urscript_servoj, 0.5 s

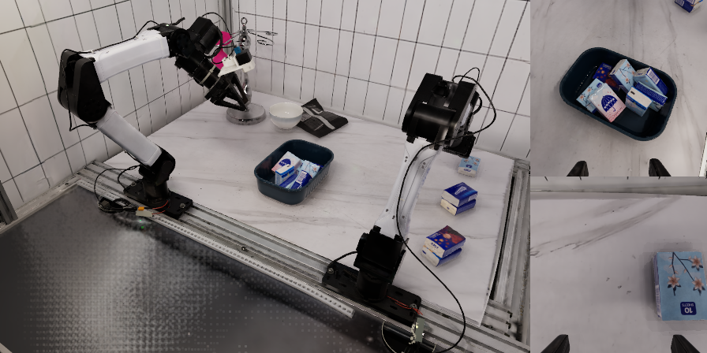R joints -5 120 86 -14 -4 -1, 550 -335 84, 67 1 -74, -2 -100 -3, 67. L joints -13 57 61 -59 36 40, 208 156 246, 32 -69 -65, -91 -42 0, 42. Camera -589 -391 718, 69 41 -59, 52 -86 1
servoj([-0.0847, 2.0890, 1.5064, -0.2526, -0.0621, -0.0172]) # right
rq_move(64) # right
servoj([-0.2240, 0.9897, 1.0615, -1.0326, 0.6359, 0.7040]) # left
rq_move(136) # left

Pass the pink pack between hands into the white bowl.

servoj([0.0532, 1.9682, 1.4734, -0.4651, 0.0464, 0.1434]) # right
rq_move(61) # right
rq_move(134) # left
